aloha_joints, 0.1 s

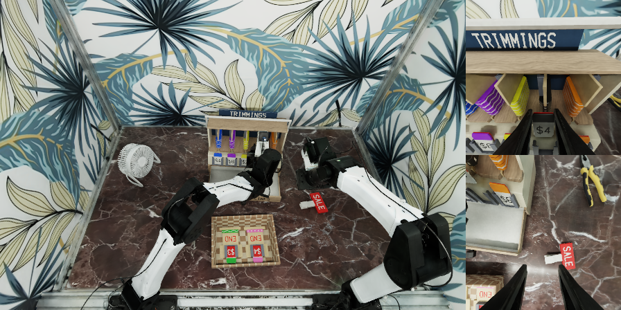R joints 16 89 70 -45 6 11, 362 -214 135, 43 4 -90, 8 -100 -1, 44. L joints -47 133 96 20 -44 -11, 508 -65 145, 97 -4 -24, -4 -100 0, 31. Camera -115 58 879, 62 -2 -78, -1 -100 2
[-0.825, 2.317, 1.677, 0.346, -0.774, -0.199, 0.35, 0.284, 1.558, 1.222, -0.788, 0.106, 0.195, 0.49]

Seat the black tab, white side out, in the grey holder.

[-0.829, 2.315, 1.662, 0.350, -0.768, -0.204, 0.23, 0.284, 1.557, 1.221, -0.785, 0.105, 0.193, 0.49]
